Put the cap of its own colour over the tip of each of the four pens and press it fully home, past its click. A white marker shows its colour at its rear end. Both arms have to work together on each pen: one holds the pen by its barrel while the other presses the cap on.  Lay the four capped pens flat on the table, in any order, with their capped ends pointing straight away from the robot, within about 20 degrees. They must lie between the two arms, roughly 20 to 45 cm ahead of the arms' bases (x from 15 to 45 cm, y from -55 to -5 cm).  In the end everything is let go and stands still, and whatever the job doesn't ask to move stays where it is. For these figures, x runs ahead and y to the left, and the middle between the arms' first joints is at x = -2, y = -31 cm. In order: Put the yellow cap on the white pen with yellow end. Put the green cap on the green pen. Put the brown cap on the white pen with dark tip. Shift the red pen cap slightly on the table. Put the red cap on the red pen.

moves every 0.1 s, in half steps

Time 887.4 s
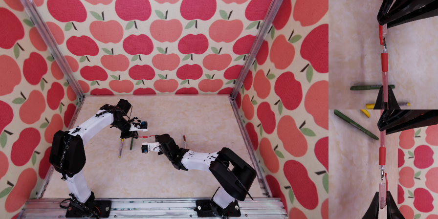C550 R484698359456547576498415552014 L458699358543590498499498400007

R486502499
R486500499
R485500501
R490500500
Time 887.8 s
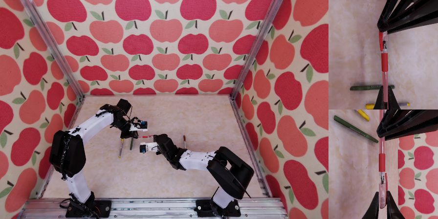C550 R481698359455547576499415552014 L458699358544590497499498400007

R496502499
R502504498
R502504498
R502504498
R502504498
R502504498
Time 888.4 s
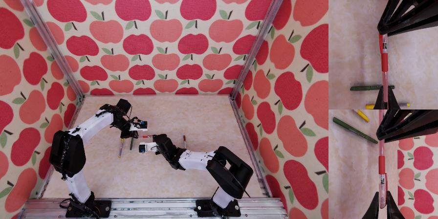C550 R481697359455547576499415552014 L458699358544590497499498400007

R502504498
R502504498
R502504498
R502504500
R502504500
R502504500
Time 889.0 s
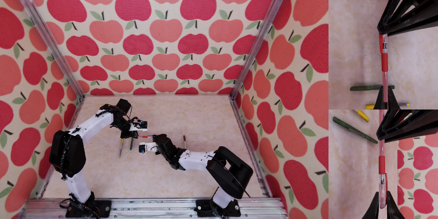C550 R481697359455547576499414552014 L458699358544590497499498400007

R502504500
R502504500
R502504500
R502504500
R502504498
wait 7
R494504499 L506500499
R488502500 L514500501
R484500499500498500490 L516498501500500498494
R482496497502496502490 L518496501501502496494
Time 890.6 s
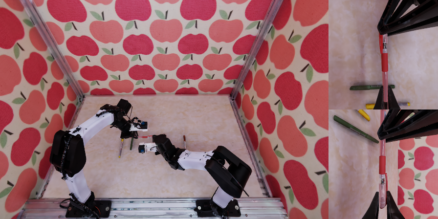C550 R481698359456547576498414552014 L458700358542590497499498400007

R483492495501494504490 L522492502501502494494
R481488494501494504490 L524490501501502492494
R481488494501494504490 L522490500501502492494
R481488494501494504490 L522490500501502492494
R481488494501494504490 L522490500501502492494
R481488494501494504490 L522490500501502492494
R482488497501494504490 L522490500501502492494
